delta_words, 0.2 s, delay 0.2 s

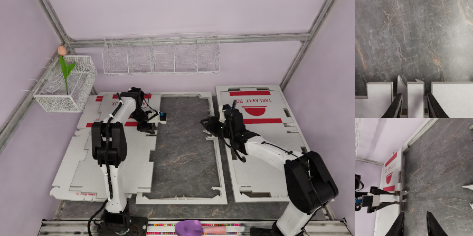R 106 721 515, -61 47 64, 61 80 0, 30. L -152 792 535, 37 93 -1, -3 0 -100, 36. Camera 876, -3 79 61, 100 3 0

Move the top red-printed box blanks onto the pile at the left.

R right 11 up 11 away 10 tipaway 1 cw 2 tipright 2 close 1 L left 1 up 2 near 1 tipaway 0 close 1
